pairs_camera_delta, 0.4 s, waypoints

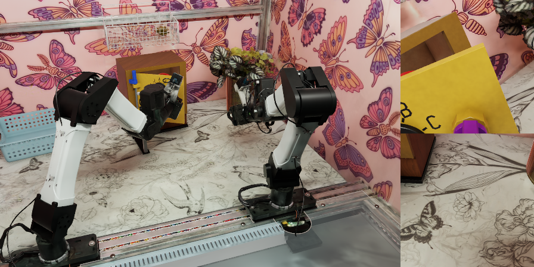R 129 -70 1260, -41 -2 91, 89 -23 40, 59. L -94 -133 1228, 22 -51 83, 90 44 3, 9. Camera 715, 0 -86 -51

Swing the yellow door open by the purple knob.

R: position x=+0 y=+1 z=-1 rotation rx=-0.1 ry=-0.1 rz=+0.0 grip=+1 | L: position x=+8 y=-29 z=+41 rotation rx=-1.1 ry=-17.9 rz=-11.8 grip=-9
